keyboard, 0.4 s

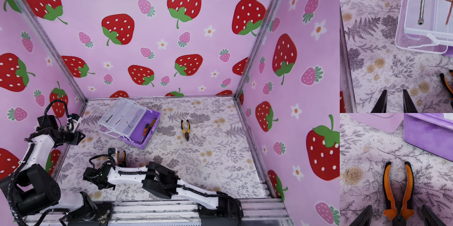R -315 862 343, -8 71 70, 100 1 9, 70. L -501 739 449, 14 82 55, 97 0 -25, 22. Camera 900, -3 78 63, 100 3 0

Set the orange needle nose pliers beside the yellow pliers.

R> f4 w2
